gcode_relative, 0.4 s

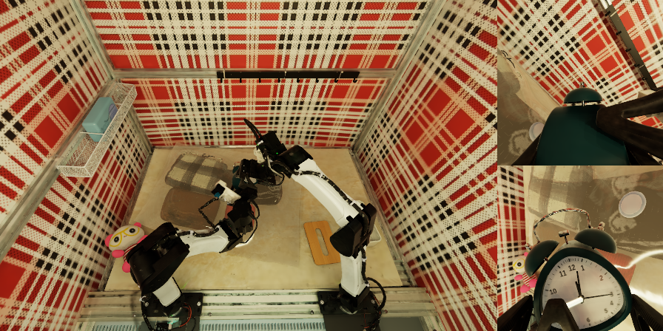R 368 40 251, 25 53 -81, 8 -84 -53, 91. L 368 72 238, 100 7 2, 3 -59 81, 58. Camera -107 53 912, 63 -2 -78, -1 -100 1

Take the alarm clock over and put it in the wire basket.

T1 G91 G1 X-8.0 Y-37.9 Z24.9 A-2.0 B-0.4 C-0.2 S82.7
T2 G91 G1 X-0.1 Y2.1 Z1.2 A0.3 B0.1 C0.0 S49.4
